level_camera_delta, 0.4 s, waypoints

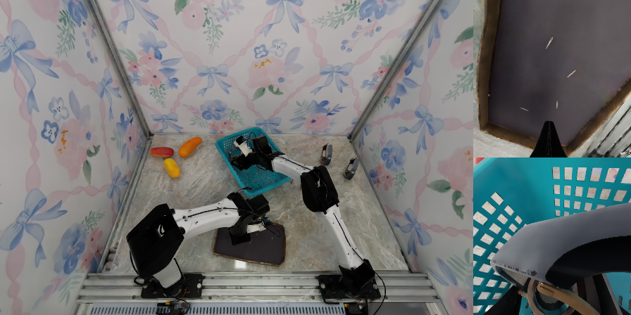R 23 835 673, -68 60 42, 62 16 77, 67. L 23 804 281, 0 100 5, 24 5 -97, 0. Camera 871, 2 77 63, 100 -2 0

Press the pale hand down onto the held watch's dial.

R513502538518510504495 L500516494494501501500
